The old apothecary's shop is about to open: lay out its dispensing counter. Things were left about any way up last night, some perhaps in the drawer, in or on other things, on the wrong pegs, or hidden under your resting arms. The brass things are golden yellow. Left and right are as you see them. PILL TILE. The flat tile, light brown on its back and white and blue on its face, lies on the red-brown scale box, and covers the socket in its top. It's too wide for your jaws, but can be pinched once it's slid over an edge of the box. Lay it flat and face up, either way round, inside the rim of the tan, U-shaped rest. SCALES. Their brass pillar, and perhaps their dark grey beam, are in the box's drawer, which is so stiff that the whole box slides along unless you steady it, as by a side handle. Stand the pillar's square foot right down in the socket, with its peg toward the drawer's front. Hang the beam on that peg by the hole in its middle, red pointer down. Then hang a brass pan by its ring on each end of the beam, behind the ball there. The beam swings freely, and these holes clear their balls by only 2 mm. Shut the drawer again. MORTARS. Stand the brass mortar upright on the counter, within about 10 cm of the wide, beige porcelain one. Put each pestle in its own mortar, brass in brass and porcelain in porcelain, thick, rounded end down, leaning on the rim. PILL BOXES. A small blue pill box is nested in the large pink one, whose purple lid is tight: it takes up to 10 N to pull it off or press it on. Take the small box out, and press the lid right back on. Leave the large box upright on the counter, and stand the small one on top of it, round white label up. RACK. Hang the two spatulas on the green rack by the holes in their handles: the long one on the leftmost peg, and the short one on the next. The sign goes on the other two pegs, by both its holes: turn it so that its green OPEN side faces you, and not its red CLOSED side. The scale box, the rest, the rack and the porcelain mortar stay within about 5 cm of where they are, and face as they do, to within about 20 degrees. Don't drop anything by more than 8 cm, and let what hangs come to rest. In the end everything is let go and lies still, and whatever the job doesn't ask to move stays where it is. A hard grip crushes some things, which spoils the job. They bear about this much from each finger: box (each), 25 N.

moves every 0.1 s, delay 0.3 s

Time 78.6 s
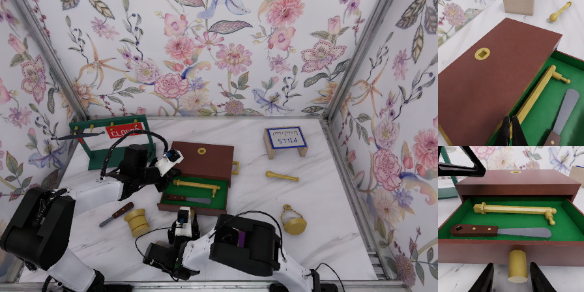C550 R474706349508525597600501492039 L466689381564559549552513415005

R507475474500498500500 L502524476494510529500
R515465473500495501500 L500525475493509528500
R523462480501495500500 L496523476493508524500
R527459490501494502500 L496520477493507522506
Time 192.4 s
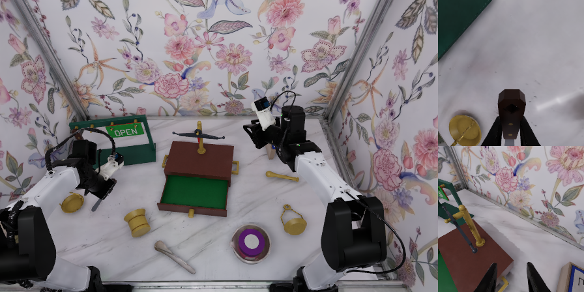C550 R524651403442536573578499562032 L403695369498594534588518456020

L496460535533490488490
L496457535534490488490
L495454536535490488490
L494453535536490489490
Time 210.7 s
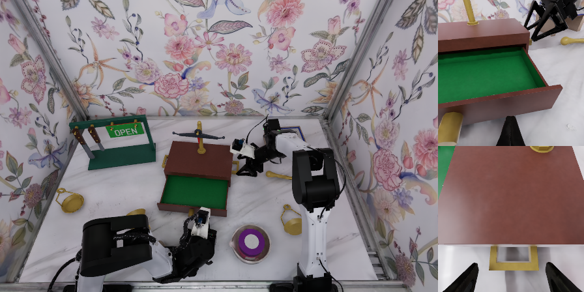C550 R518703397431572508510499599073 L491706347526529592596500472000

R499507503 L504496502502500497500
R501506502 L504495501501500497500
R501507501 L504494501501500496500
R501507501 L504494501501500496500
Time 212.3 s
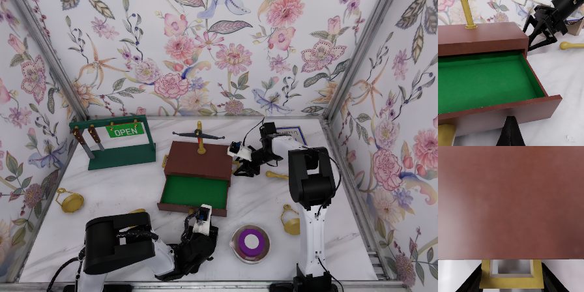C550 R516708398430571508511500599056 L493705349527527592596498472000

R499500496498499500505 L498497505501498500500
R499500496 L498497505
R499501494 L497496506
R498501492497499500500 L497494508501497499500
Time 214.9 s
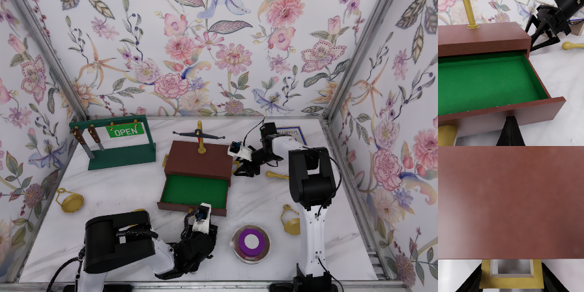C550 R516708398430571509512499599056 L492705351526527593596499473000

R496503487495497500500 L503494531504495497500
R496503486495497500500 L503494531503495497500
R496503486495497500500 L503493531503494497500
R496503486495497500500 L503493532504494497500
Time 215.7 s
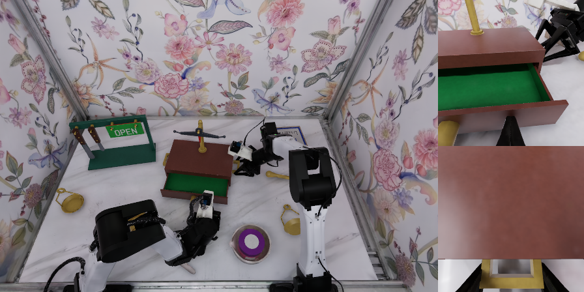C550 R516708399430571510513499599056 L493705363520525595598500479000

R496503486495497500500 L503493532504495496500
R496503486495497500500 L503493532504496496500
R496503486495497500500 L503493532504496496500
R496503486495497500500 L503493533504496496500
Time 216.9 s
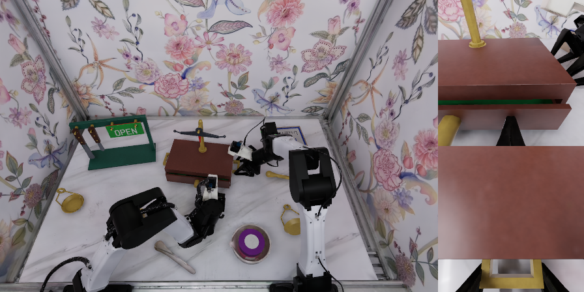C550 R516708399430571510513499599056 L495705379512521597599500487000

R496503485495497500500 L501493521503498496500
R495503484495496500500 L501493519503498496500
R494503483495495500500 L500493518503498497500
R493503482495495500500 L500493517502498496500
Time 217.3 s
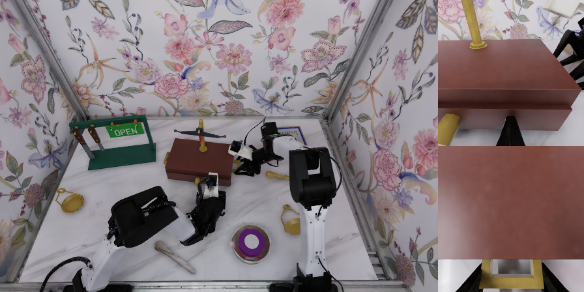C550 R517708399431571510514499599056 L496705381511520597599500489000

R493503482495495500500 L500493517502498496500
R493503482495495500500 L499493517502498496500
R493503482495495500500 L500493517502498496500
R493503482495494500500 L500493516502498496500
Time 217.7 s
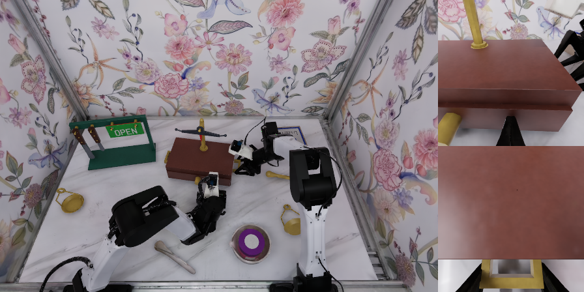C550 R517708400431571511515499599056 L496705382511520597599500489000

R493503482495494500500 L500493516502499496500
R493503482495494500500 L499493516503499496500
R493503482495494500500 L499493516503498496500
R493503482495494500500 L499493516503498496500
R493503482495494500500 L499493516503498496500
R493503482495494500500 L499493516502499496500
R495502485496496500500 L499495507502499497500
R496501488498497500500 L499498497501499499500
R498501491499498500500 L498498488500500499500
R499500494500500500500 L497498479500500500500
R502500494500499500500 L496495473
R505500495500498500500 L498488469
R507500494500496499500 L500484468
R509500493500496499500 L499484471
R509500494500496499500 L498490478
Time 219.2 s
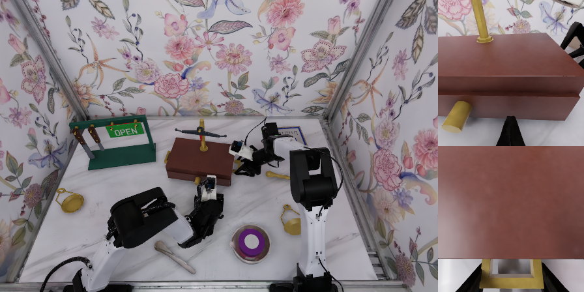C550 R517708399431571512516499599056 L493707380509522597599502490000

R511500494500496499500 L497493482
R512500495500496499500 L497496482
R511500496500496499500 L498498485
R512500496500496499500 L499497485
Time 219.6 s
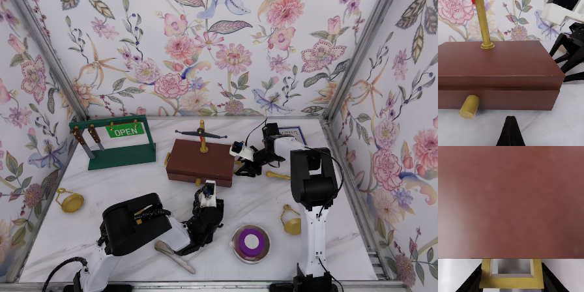C550 R517708398430571510514499599056 L494702372511520597599500489000

R513500496500496499500 L498498486
R514500497500496499500 L498499486
R514500498500496499500 L499499486
R515500499500496499500 L499500488
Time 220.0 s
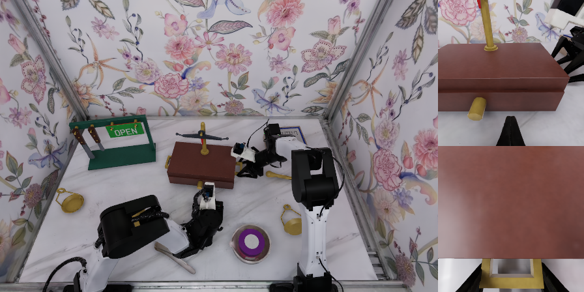C550 R519708396430571508511500599056 L493701370511519598599499489000

R515500499500497499500 L499501490
R513500500 L499501491
R511500502 L500501492
R510500503 L500501492
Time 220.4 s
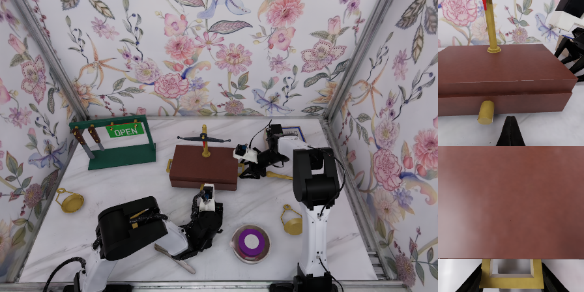C550 R521708395430571505506500600056 L493700368510519598599499490000

R509500504 L500500493
R508500504 L499501496
R508500504 L499501498
R508500504
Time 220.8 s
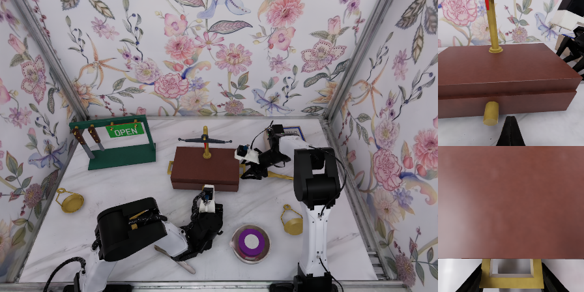C550 R522708394430571503505500600056 L493700367510519598599499490000

R507500504
R505500504
R504500504
R503500504
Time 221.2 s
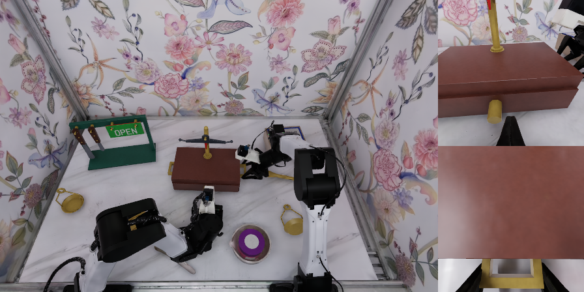C550 R523708394430571502503500600056 L493700366510520598599500490000

R503500504
R503500504
R503500504
R503500504
R503500503
R503500503
R503500503
R503500503
R502500503
R502500503
R502500503
R501500503
R501500503
R501500503
R501500502
R501500502
R500500502
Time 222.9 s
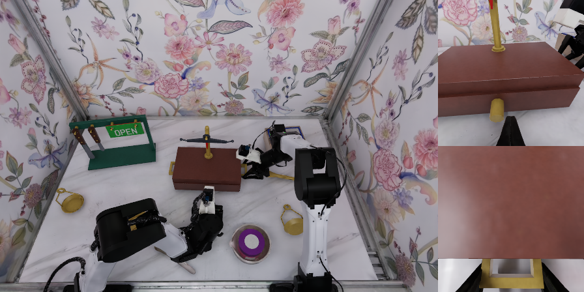C550 R523708394430571502503500600056 L493700366510520598599500490000

R500500502
hold
hold
hold
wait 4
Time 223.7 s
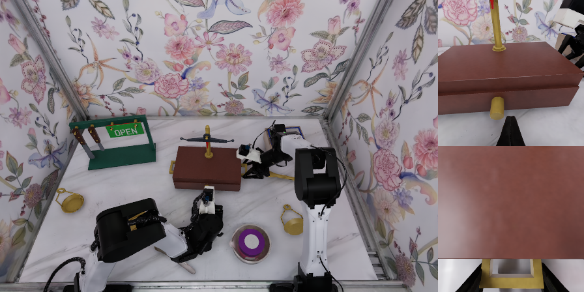C550 R524708395430571503505500600056 L493700366510520598599500490000

hold
R499500499500499500521 L499500497499503500514
R499500499500499500521 L498499493498506500508
R504488498502497502513 L498497487498512501513
R505477496503494503500 L501491483498516499508
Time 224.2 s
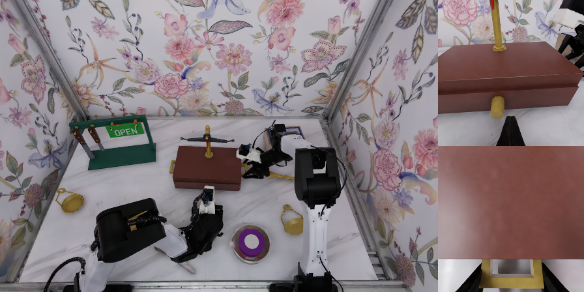C550 R524708395431572504506501600059 L493700366510520598599500490002

R509466490501496503500 L503488479498521498521
R513459484500498502500 L505488476497524498515
R507462471495504500500 L506488474497527499522
R500466463492508499500 L507488473497528499515
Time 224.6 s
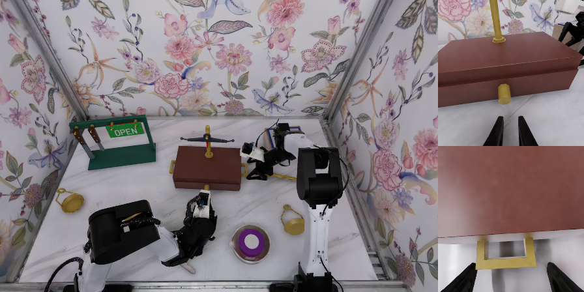C550 R529707396433574505511503599076 L489702361518524595598503481021

R494474456488511498500 L507489473498528499522
R493481456485513497500 L506489473498528499515
R493485457484515496500 L505490473497527499522
R492485457484515496500 L505489473497528499515
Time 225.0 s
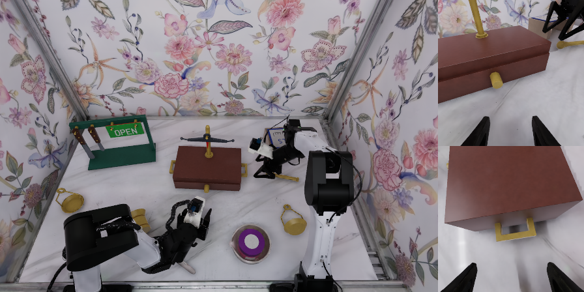C550 R535698390436576508522508597076 L487701352540530587590503457050

R492485456484515496505 L506490473497527499520
R493485457484516496505 L504495473497526501513
R493487457484516496500 L504499478498521502512
R493488456483516496500 L504500483498516502506
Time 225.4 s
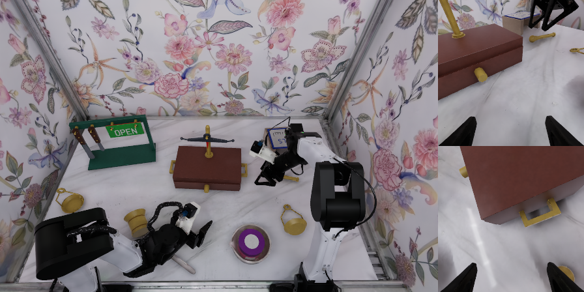C550 R536694379442581507541521588077 L486699345560532573578500437078

R493489457483516496500 L505501489499511502500
R493490457483516496500 L503500492499509501500
R493492458483516496500 L502499495500506501500
R492493459482515496500 L501498496500505500500
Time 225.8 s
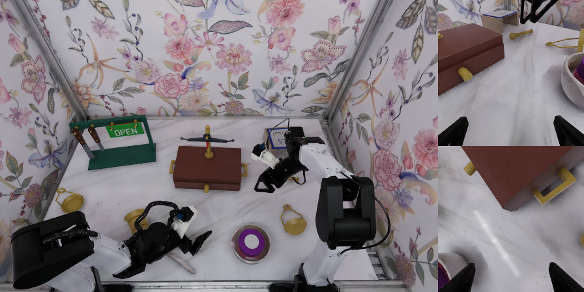C550 R536690369449586506561531573080 L486698339571535561566498425093

R492494460482515496500 L502497498501504500500
R492495461482516496500 L502497499501503500500
R492496461482516496505 L501497500
R492496462482516496505 L501496501
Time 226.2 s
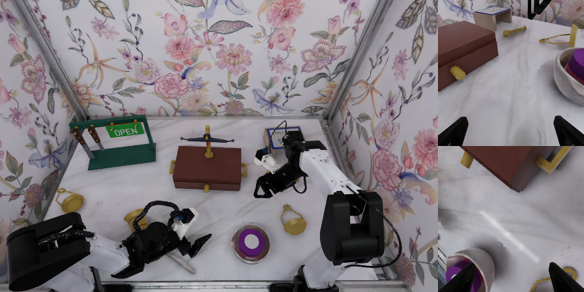C550 R536688359456590502577536553080 L486698337574536557562498422093

R491498463482516496500 L501496501
R491499464481516496500 L501497501
R491500465481516496500 L502499500
R491499467482516496500
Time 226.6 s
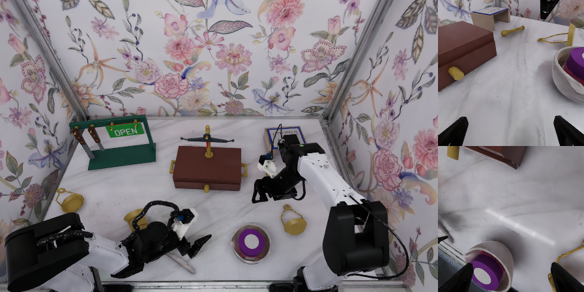C550 R536687352461592497587538532084 L486698337574536556561499421093

R490500467482516496500
R490500468482516496500
R490501469481516496500
R490502470481516496500
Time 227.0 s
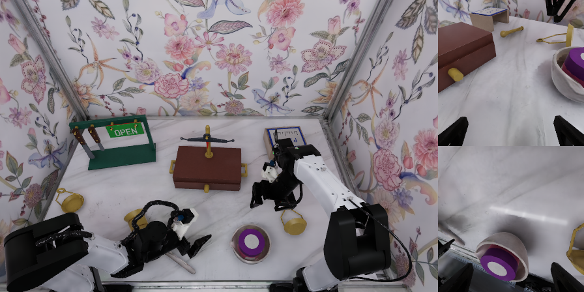C550 R535687345466593488594535503084 L486698337575536556560499420093

R489503470481516496505
R489504469480516496505
R489504470480516497500
R489504471480514497500
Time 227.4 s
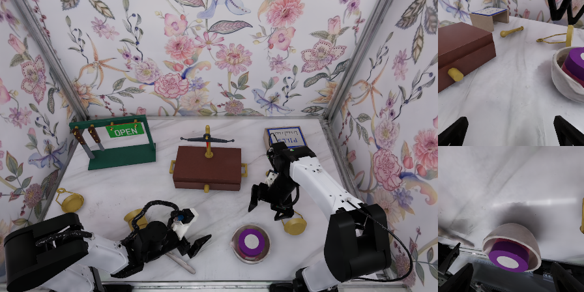C550 R533687339468593481594527477085 L486698337575536556560499420093

R489503475483510499500
R489502476484508500500
R489502476485507501500
R489501475485506501500
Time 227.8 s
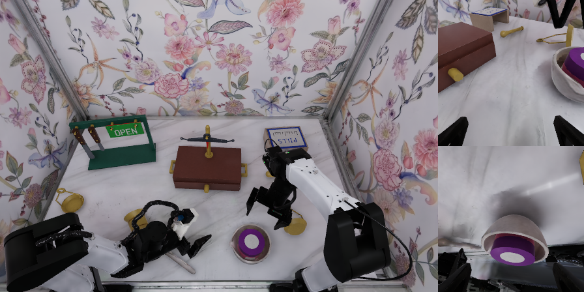C550 R532689335470592475588516456088 L486698337575536556560499420093

R489501476487504502500
R490501477487504502500
R490501477487504502500
R491500479488502503500
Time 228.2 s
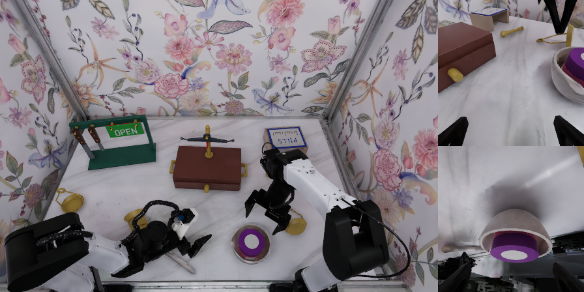C550 R531689333470591471583509445088 L487698337575536556560499420093

R491500481490499504500
R492499482492496504500
R493499483493495504500
R493499483493494504500
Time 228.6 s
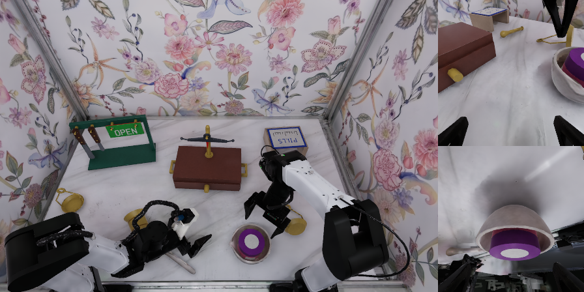C550 R530690331469589468577504436088 L487698337575536556560499420093

R493499483494494505500
R494499486495495504500
R496499491497496503500
R498499496499497502500
